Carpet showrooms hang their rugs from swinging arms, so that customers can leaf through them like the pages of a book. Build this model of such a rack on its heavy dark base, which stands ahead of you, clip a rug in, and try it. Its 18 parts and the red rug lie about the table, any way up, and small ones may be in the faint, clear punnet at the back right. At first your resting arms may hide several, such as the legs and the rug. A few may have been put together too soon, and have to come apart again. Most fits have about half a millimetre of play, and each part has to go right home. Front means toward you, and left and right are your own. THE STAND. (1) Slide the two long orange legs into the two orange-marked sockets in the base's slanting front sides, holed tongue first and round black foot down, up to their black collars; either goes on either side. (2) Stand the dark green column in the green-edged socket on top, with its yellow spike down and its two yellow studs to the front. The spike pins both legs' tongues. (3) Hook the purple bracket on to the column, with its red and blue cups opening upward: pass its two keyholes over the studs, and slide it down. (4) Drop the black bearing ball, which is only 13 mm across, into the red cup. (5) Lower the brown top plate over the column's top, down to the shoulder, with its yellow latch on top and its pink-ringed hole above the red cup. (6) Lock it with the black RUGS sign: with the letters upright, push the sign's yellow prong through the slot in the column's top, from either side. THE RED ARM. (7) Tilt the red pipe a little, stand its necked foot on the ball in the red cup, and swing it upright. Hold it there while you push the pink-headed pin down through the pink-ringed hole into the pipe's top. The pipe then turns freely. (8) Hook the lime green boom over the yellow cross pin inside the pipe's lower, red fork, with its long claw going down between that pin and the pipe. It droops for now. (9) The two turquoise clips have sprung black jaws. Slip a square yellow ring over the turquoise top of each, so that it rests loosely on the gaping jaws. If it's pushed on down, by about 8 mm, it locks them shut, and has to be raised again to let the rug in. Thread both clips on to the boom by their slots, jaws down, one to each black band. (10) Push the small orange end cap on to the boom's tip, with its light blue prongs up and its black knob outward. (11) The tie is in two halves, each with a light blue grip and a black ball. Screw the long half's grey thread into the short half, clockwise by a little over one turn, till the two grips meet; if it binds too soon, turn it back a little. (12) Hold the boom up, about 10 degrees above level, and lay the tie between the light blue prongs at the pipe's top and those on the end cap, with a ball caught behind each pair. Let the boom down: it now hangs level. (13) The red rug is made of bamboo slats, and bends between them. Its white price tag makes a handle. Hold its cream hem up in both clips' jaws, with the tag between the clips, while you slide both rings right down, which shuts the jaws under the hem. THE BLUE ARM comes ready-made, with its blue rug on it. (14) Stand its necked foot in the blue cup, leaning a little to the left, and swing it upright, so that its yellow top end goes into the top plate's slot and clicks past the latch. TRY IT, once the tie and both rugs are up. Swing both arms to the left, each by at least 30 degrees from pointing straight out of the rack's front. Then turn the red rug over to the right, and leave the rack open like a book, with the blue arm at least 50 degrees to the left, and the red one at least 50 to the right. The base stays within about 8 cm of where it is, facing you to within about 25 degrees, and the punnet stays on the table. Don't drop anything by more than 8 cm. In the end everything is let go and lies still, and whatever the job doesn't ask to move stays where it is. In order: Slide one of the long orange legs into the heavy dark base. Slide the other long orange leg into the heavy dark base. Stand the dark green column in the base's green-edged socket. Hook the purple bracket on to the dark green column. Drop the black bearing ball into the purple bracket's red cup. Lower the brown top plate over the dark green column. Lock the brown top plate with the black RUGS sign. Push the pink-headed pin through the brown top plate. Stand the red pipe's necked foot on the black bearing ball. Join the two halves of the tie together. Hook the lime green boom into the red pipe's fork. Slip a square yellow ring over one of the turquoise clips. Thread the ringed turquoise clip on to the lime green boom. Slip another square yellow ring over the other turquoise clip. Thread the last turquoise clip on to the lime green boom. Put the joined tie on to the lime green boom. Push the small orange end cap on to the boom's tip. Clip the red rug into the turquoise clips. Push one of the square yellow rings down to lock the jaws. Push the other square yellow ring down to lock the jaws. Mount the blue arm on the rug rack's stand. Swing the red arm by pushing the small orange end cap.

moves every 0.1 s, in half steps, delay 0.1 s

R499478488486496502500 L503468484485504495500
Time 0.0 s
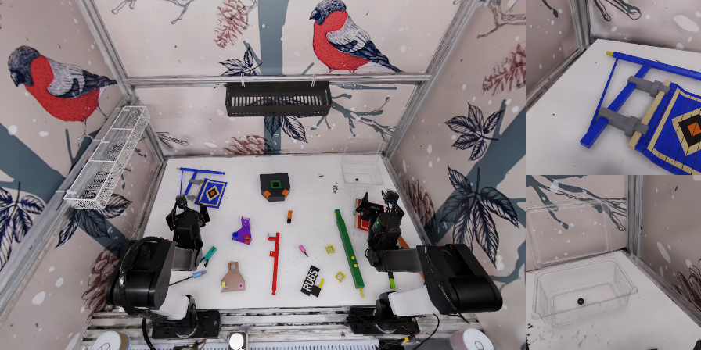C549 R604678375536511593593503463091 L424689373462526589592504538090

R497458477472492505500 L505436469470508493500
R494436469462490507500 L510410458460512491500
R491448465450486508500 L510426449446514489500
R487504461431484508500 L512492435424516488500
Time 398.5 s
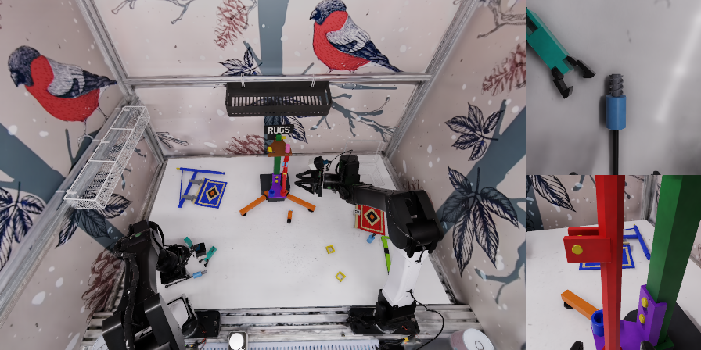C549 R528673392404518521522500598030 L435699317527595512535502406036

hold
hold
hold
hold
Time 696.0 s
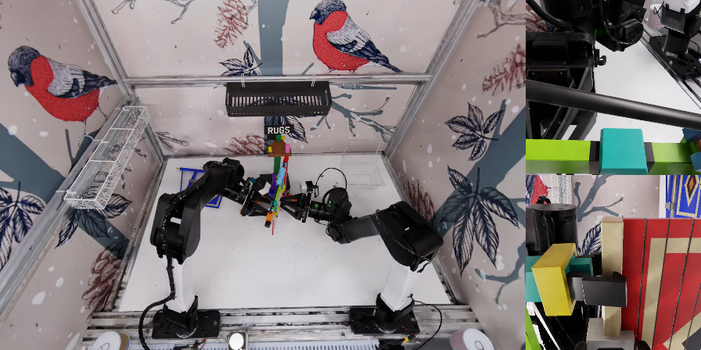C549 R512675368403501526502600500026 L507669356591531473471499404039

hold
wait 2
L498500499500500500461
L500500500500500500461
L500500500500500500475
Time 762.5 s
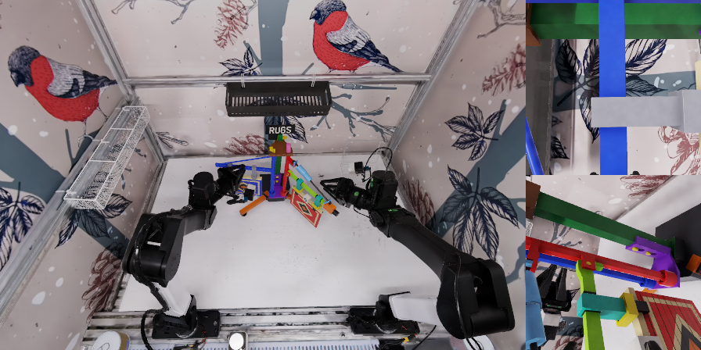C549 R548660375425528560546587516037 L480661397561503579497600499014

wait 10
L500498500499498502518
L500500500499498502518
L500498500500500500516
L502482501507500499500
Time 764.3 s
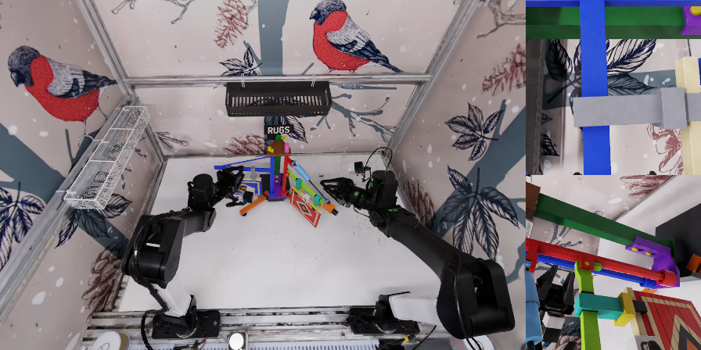C549 R548659375425528560546587516037 L479664395560506579497600495032

L482474477507502499500
L480474476509500500500
L483474479509500500500
L487474481509502500500
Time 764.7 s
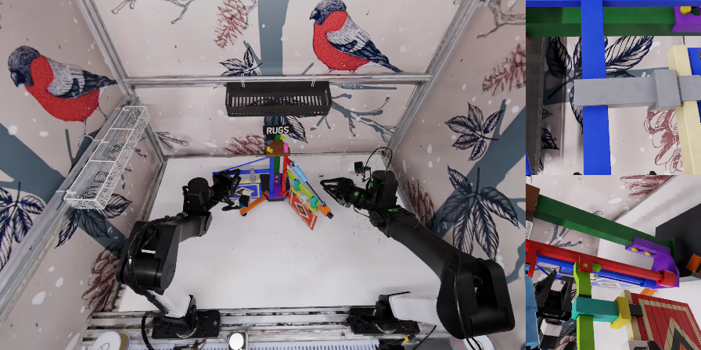C549 R548659375425528560546587516037 L476664391560506580497600495032

L489472482509502500500
L486472483509500500500
L489472482509500500500
L493472486509502500500
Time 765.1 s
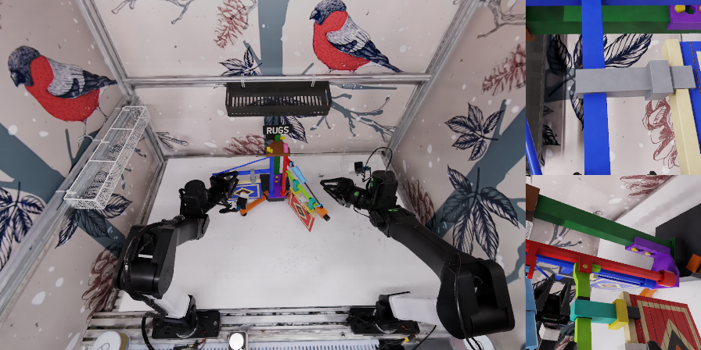C549 R548659375425528560546587516037 L474664389560507580497600494032

L497472492509502500500
L500472496509502500500
L500472496509502500500
L500472496509502500500
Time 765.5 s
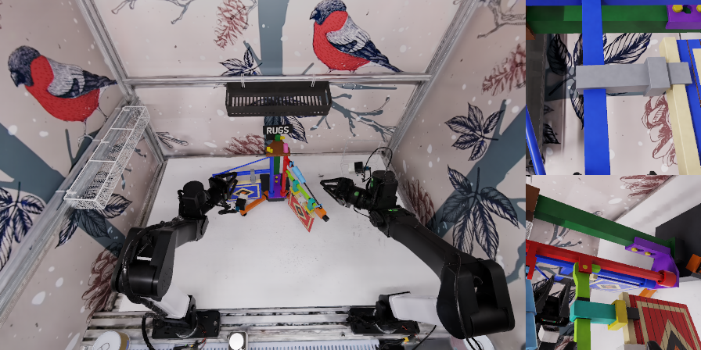C549 R548659375425528560546587516037 L473664388560507580496600494032

L500472496509502500500
L502472496510502498500
L502476496507502499500
L503482499507500499500
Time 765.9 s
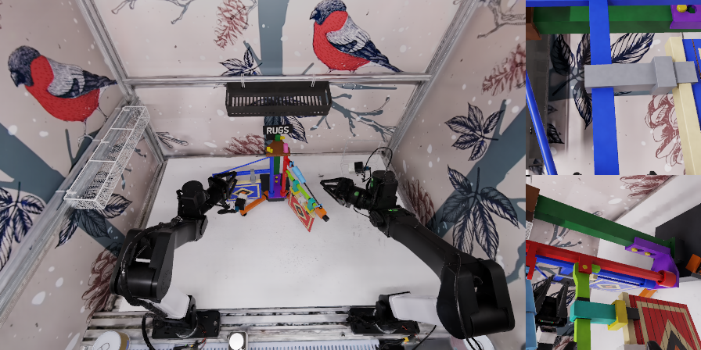C549 R548659375425528560546587516037 L473663388560506579496600496032

L502486501
L501490503
L501492503
L501496503
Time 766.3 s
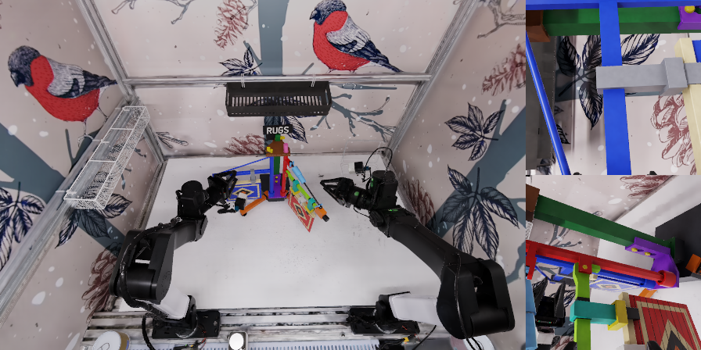C549 R548659375425528560546587516037 L473661388561504579497600498032

hold
hold
hold
hold
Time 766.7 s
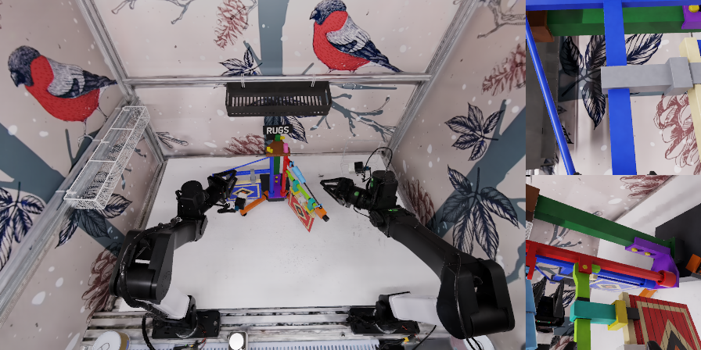C549 R548659375425528560546587516037 L473661388561503579497600499032

hold
R509480480502500495500 L494502493
R516460459507500490500 L489502486
R522442442509498484500 L486502478
R518464455504498486500 L485502480
R519482454497498483500 L481500474
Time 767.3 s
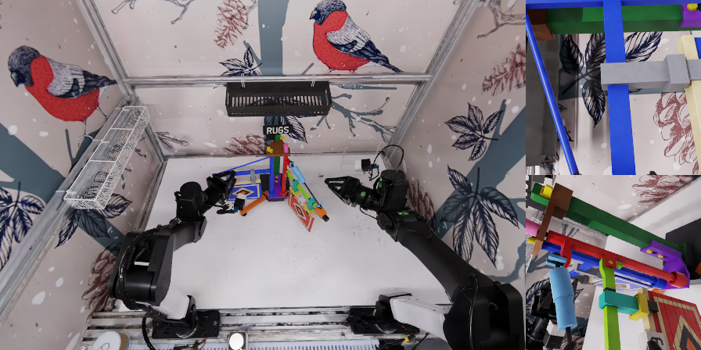C549 R550649370426525562548584524037 L472661386560503580497600499032

R521500448491498481500 L478502466
R524490436492498479500 L473504457
R519490449495498482500 L482504466
R518492445496496480500 L479504464494502495500
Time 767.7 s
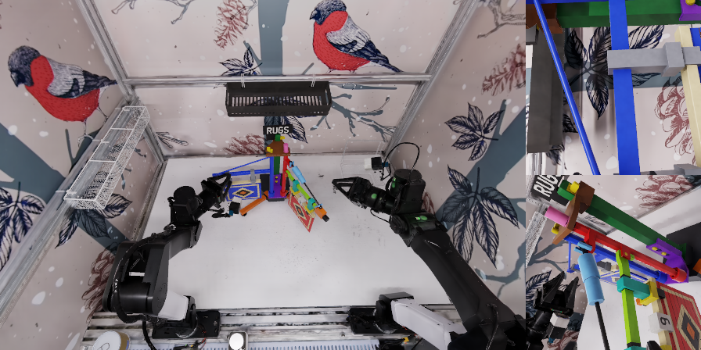C549 R553641362428527563554580527037 L468659382559501581497600500032

R522502442493498477500 L473510457489500491500
R527496431494498473500 L465512447486496487500
R518500445494498480500 L477510459485498489500
R519508438497496477506 L482510466481494483500
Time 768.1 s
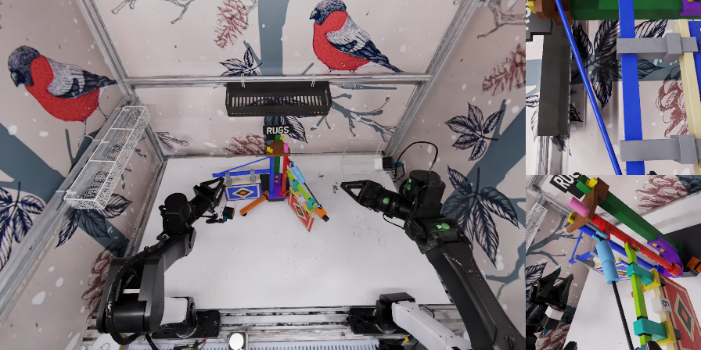C549 R557634354430530565560573531037 L463658376557500582500600500032

R521524433495496472506 L482514472478490477500
R525524426497498468500 L476520470473488472500
R522530418505496460500 L468514468471482467500
R518550416509494456500 L462512468466476463500
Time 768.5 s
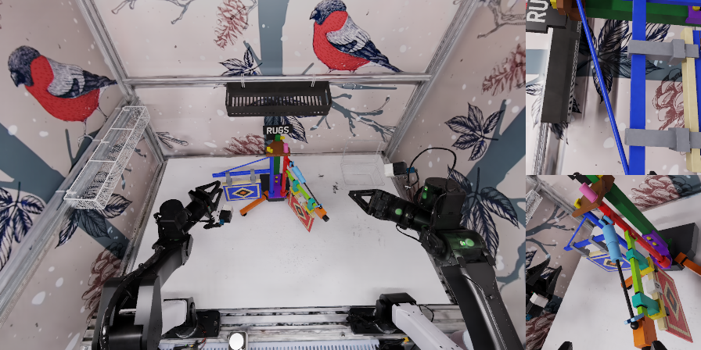C549 R560630343433534566568564536042 L461656371555499584509599496032

R510582430507496450500 L459514464464474458500
R501604444508494449500 L455518464461472454500
R494624475504498447506 L454526466458470452500
R496624500509506445506 L454530466455470453500
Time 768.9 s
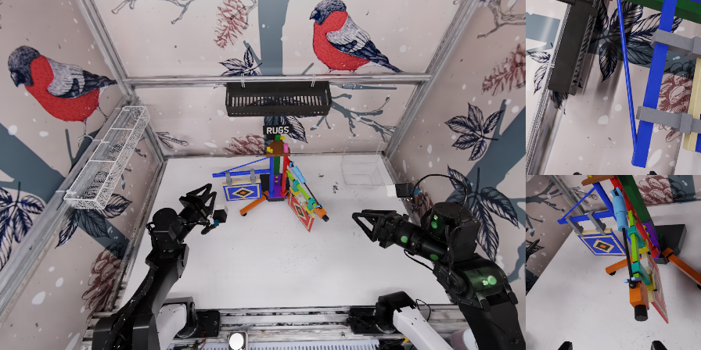C549 R559635330436538567576544548043 L456652365545497589528595489032

R487602525516510446505 L455532464455470453500
R484578545524514447500 L452538465455470453500
R479552565530518448500 L452538465454470451500
R471540575530516448500 L452536465454472451500
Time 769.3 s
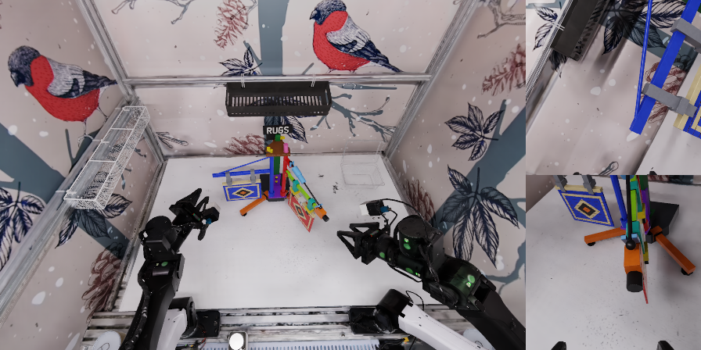C549 R553649329443548567581520555049 L450650358533501594549586483032

R482530560522514462500 L455528464456472452500
R499520541515512476500 L457516463460472451500
R511512520510510487500 L460514462462472452500
R508512510506506492500 L459518460460472451500
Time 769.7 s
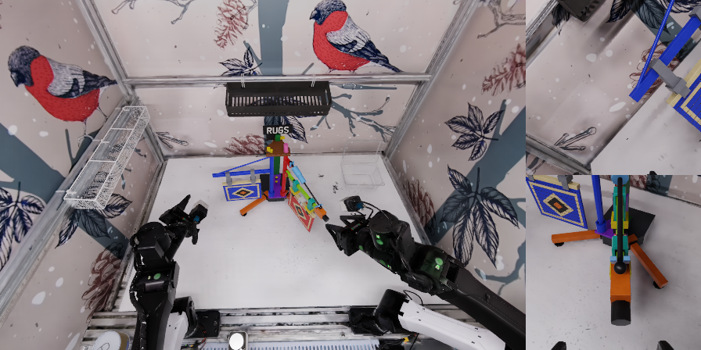C549 R549652336455550574586501552049 L444649352521508597568570479032

R504518506501504492500 L460518458462472452500
R500524504498502490500 L461516454462472452500
R499524502497500492500 L466516454464474453500
R499518502496500494500 L467514452464474453500
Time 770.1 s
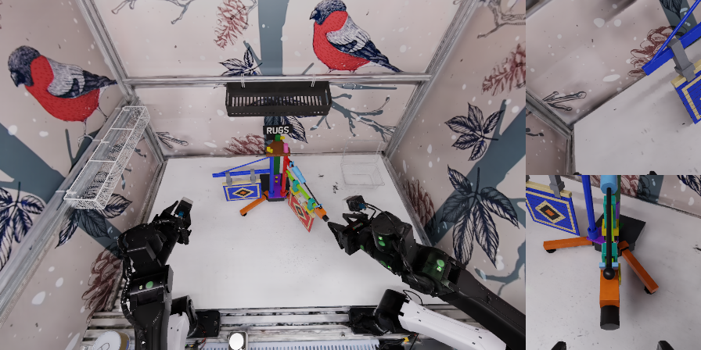C549 R550651337457548576587498550049 L437648347509519598584551483032

R498510499 L471514452465476451500
L476512450467478452500
L484514453469482453500
L489518460470486456500
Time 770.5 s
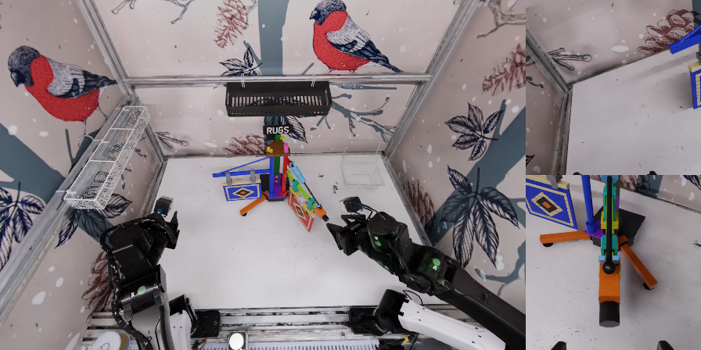C549 R550653337458550576587497550049 L429646340497530595594532493032

L497522468472490459500
L506522476479498469500
L509516480483500475500
L508512482487500476500
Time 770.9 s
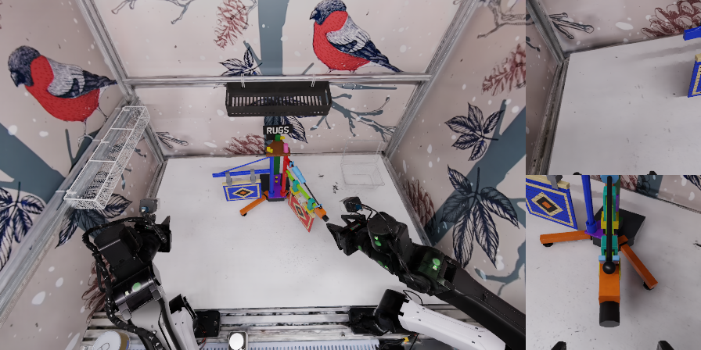C549 R550653337458550576587497550049 L426647336494540591599516499032

L504504482488498479500
L503504484489498480500
L504504482489498480500
L505504485490500482500
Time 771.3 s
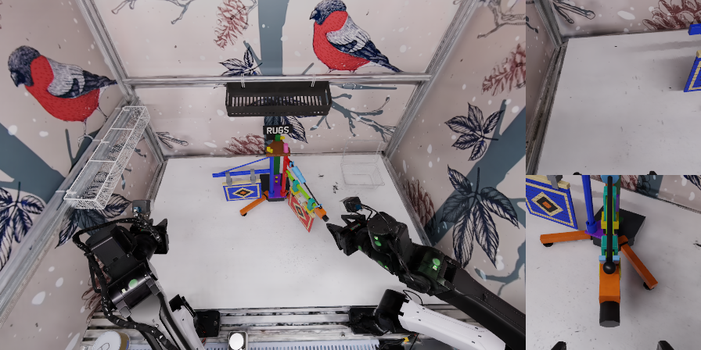C549 R550653337458550576587497550049 L424647333494545589600508503032

L509504489493502486500
L513506495495506491500
L515506496496508494500
L512504497497506497500
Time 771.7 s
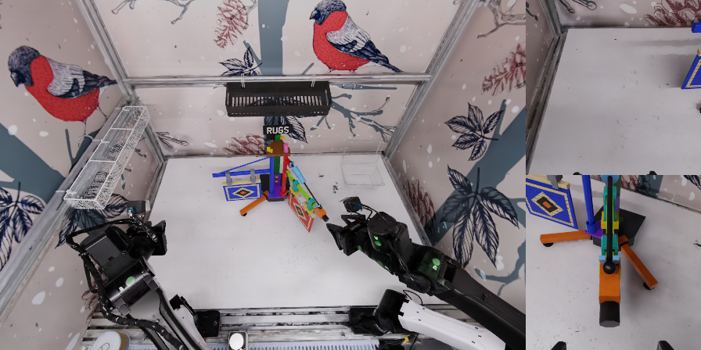C549 R550653337458550576587497550049 L424647332494548588600503505032

L510502498497506497500
L509500500497506497500
L507500499
L504500500
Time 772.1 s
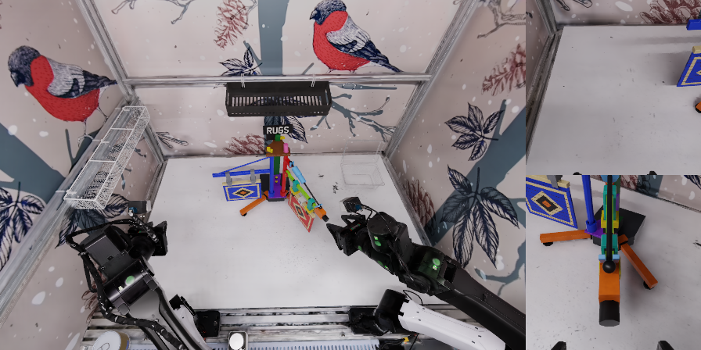C549 R550653337458550576587497550049 L425647332496549587600502504032

hold
hold
hold
hold
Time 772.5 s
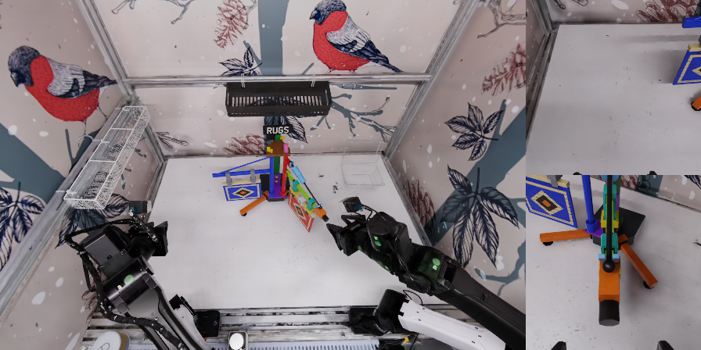C549 R550653337458550576587497550049 L425647332498549587600501502032

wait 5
R490510517
R478522534500502500500
R467532549
R462538555501502503500
R466530551505500504500
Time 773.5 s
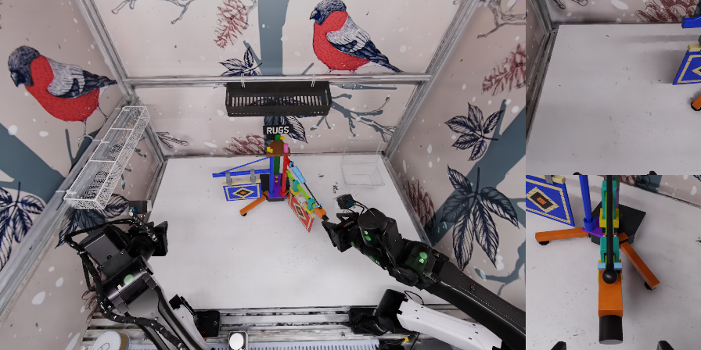C549 R547658341460553575587497548049 L425647332498549587600501502032

R470516543507498508500
R481502529510496507477
R487494518508496506477
R491496509507496503487
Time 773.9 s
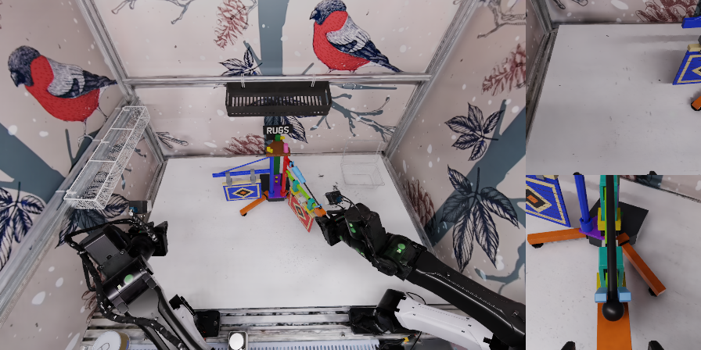C549 R543662347461553575588497548033 L425647332498549587600501502032

R495500506
R498502505
R498506504
R490506498502502501500
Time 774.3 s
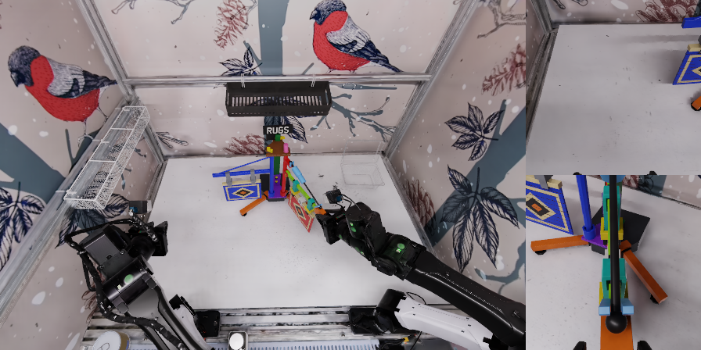C549 R542661348459551576587498548027 L425647332498549587600501502032

R480506491500504500500
R473502488500510500500
R471498487499514502500
R469492491503522503500
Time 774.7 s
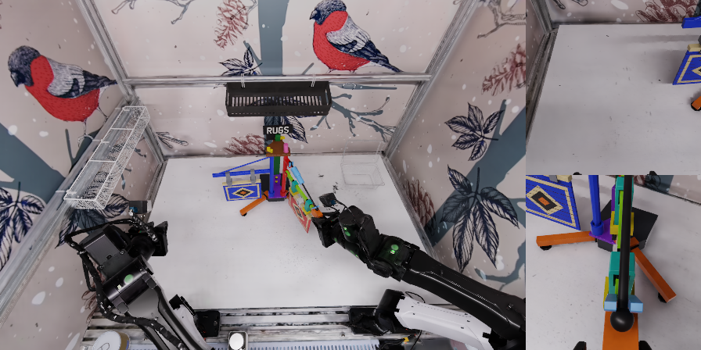C549 R538663346459553575587496550027 L425647332498549587600501502032

R467482492504528506500
R457474494506532507500
R454472495505536509500
R454476499505538509505
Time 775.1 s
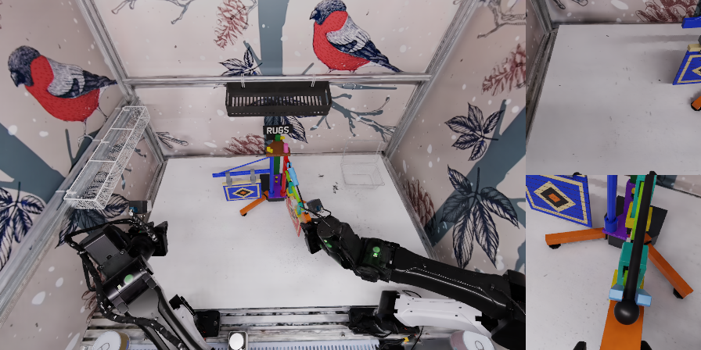C549 R529665342464553577589496545027 L425647332498549587600501502032

R457482498504540506505
R457486503503540503505
R457486503503538503500
R458486505505538502500
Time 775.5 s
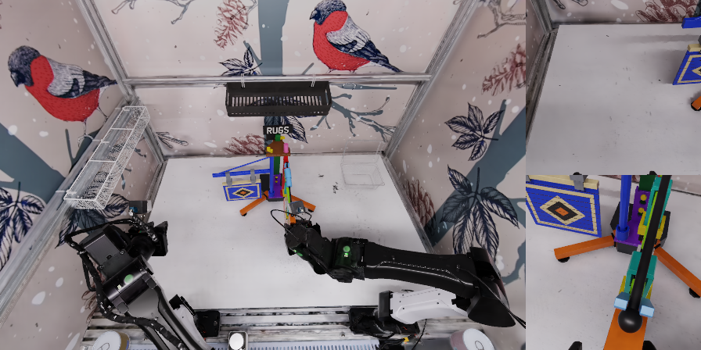C549 R517664341473552581594497533032 L425647332498549587600501502032

R459488508506536501500
R458488510504536500500
R459488512505534498500
R460488515505534498505
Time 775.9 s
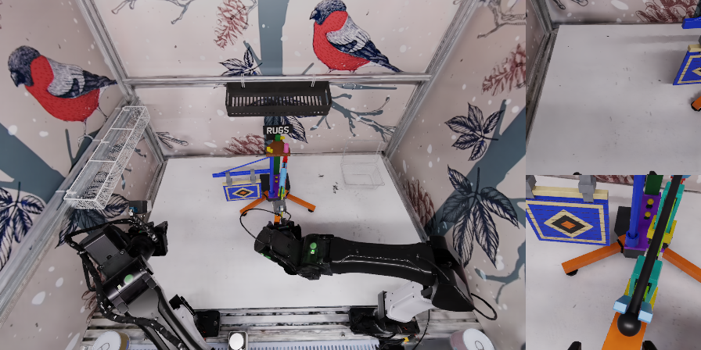C549 R505663342483552584598499520032 L425647332498549587600501502032

R462490516504532495505
R464494521505532494506
R470494522506530492500
R492496514505524489500
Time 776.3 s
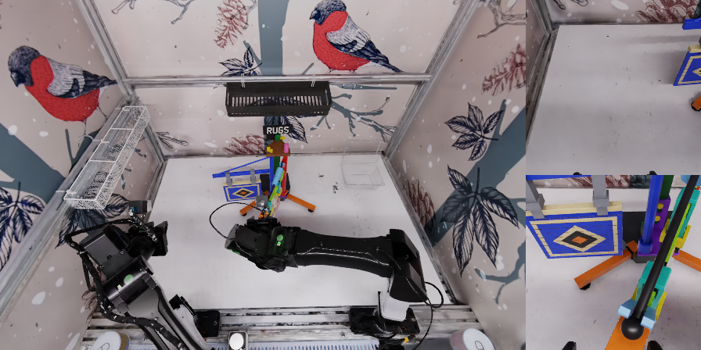C549 R494663346493552585600502507039 L425647332498549587600501502032

R501496513505522489500
R505494513506520487500
R502492514508516488500
R505496513506516487500
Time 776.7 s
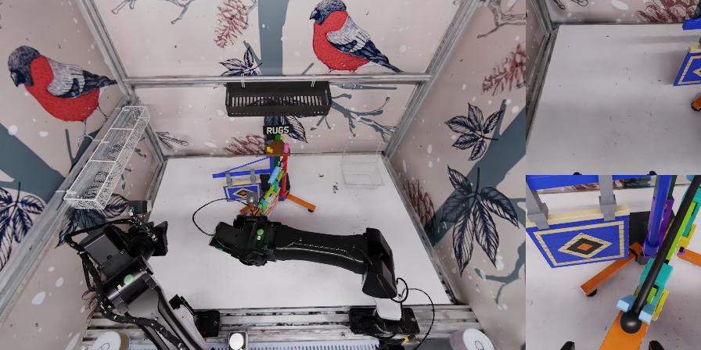C549 R488662348499552585600503499040 L425647332498549587600501502032

R509498513506514487500
R508494512506514487500
R514496508506510487500
R516496509507510485500
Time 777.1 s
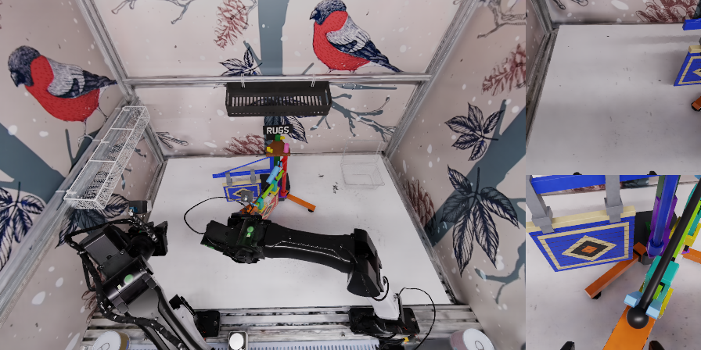C549 R485663349502553585600504495040 L425647332498549587600501502032

R515496511507512485500
R509494515508512488500
R510498516506512487500
R517498510507510485500
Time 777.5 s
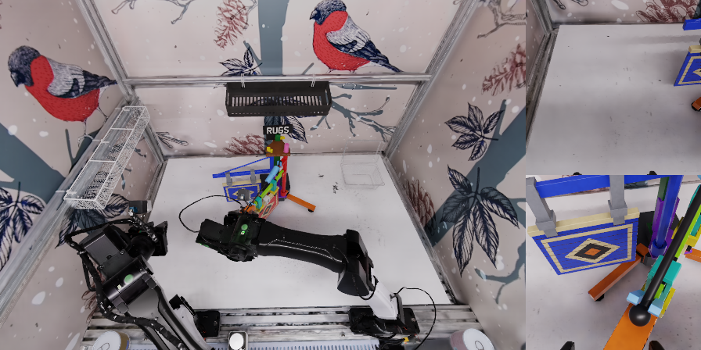C549 R483662350504553585600504493040 L425647332498549587600501502032

R521496507507508485500
R524496504507506485500
R523496504507506485500
R522494505508506488500
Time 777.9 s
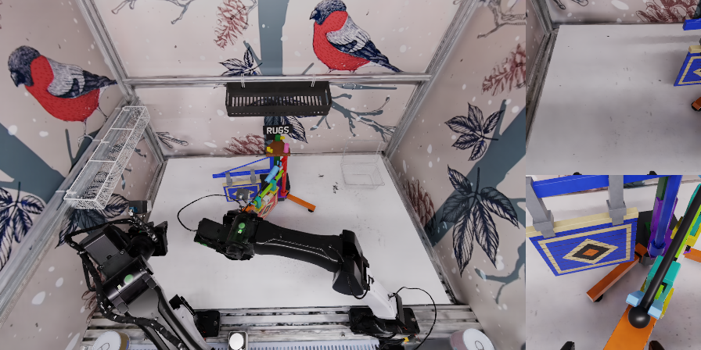C549 R483663351506553585600503492040 L425647332498549587600501502032

R520494505508506488500
R518496504507504490500
R512498503504504491500
R508500501502502495500
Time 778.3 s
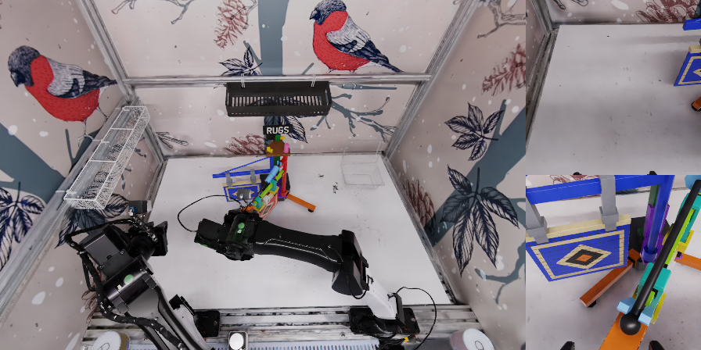C549 R485662351509550586599500490040 L425647332498549587600501502032

R504502500
hold
hold
hold
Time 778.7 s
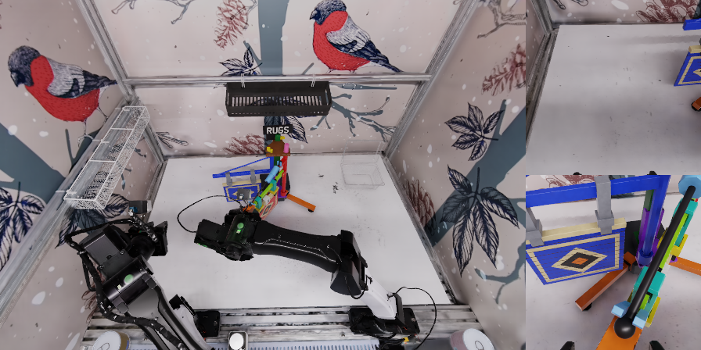C549 R485662351511549586599498489040 L425647332498549587600501502032

R520502485498492499500
R539500472498484499500
R553488465498478504500
R548460467502476516500
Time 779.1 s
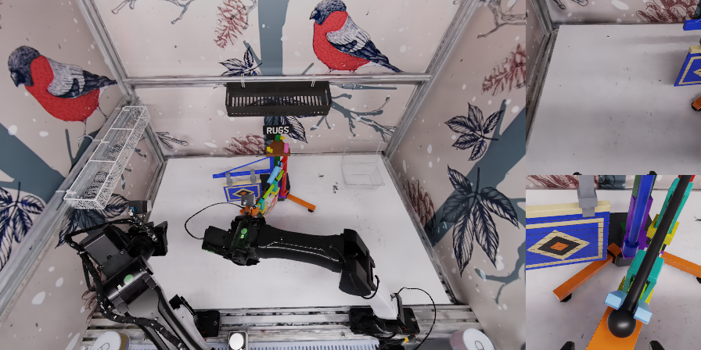C549 R492668349513550586599489491040 L425647332498549587600501502032

R536454468501472522500
R533466466500470520500
R533478471497470516495
R533482475496468514495
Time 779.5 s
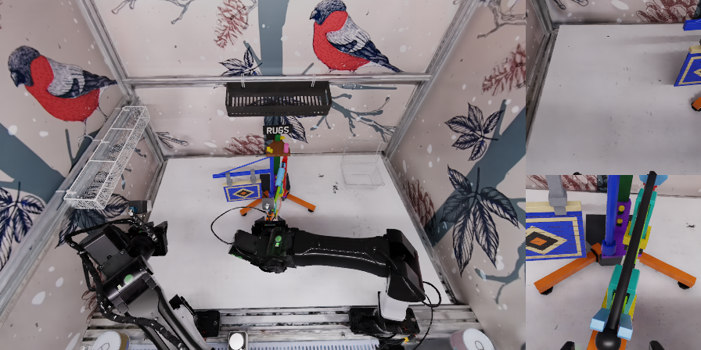C549 R505664345504549587600491500039 L425647332498549587600501502032

R533482480496468514494
R535482485496468514500
R535480490498468514500
R539480496497468512500
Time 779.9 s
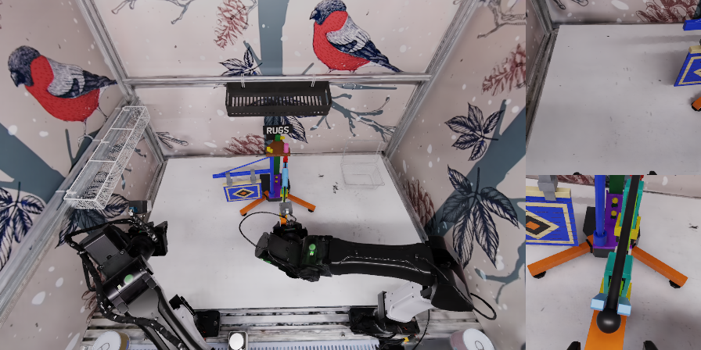C549 R516664342493550586599492512033 L425647332498549587600501502032

R538480498497466512500
R537480501497464512500
R535482505500462511500
R532482506500462509500
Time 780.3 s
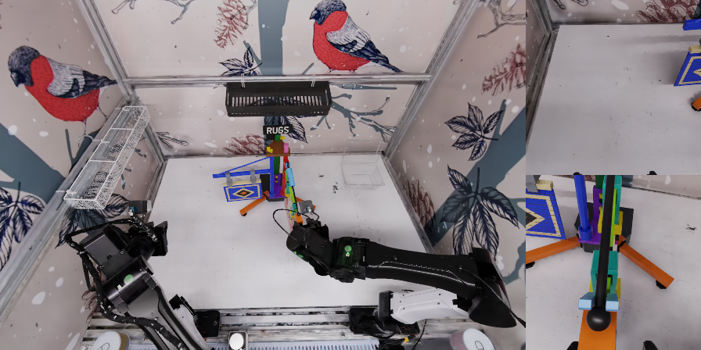C549 R528664343485551584597493522033 L425647332498549587600501502032

R529480509500460509494
R526478511500458509494
R526478516502456510500
R521478516503454508500
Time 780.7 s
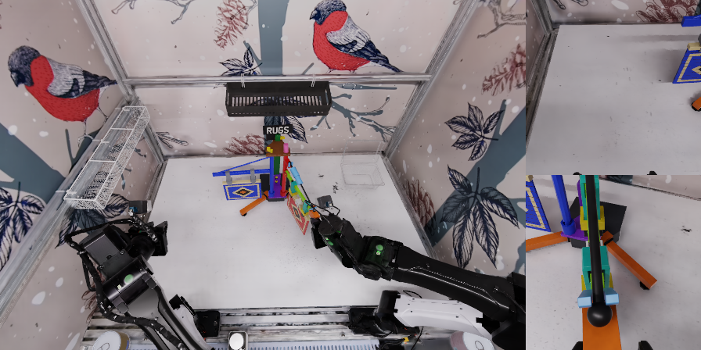C549 R541664346477553582595494531028 L425647332498549587600501502032

R516478518505450509500
R511474520505448509500
R507474523507446510500
R502470525509444509500
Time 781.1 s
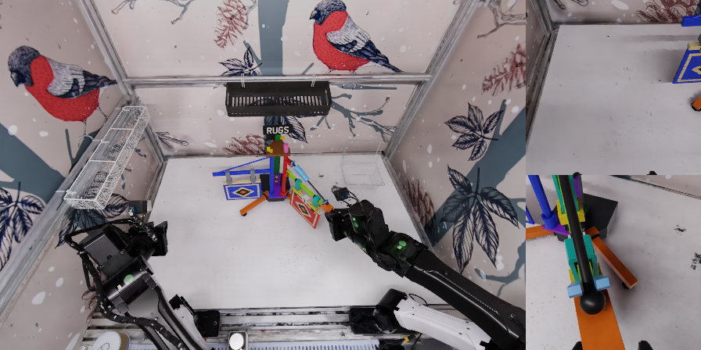C549 R553665352470556577592495539028 L425647332498549587600501502032

R497466527513444510500
R494462532515442511500
R492454538517442510500
R493440545521444512500
